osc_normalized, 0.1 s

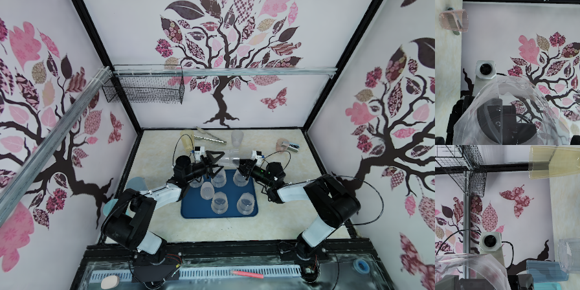R 341 -36 194, 56 83 4, -1 5 -100, 10. L 325 34 229, 43 -90 -2, 2 -1 100, 86. Camera -132 69 878, 64 -2 -76, -3 -100 1

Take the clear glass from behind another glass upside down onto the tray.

[0.000, 0.000, 0.000, 0.000, 0.000, 0.000, 1.00, -0.002, 0.003, 0.002, 0.000, 0.000, 0.000, -0.91]
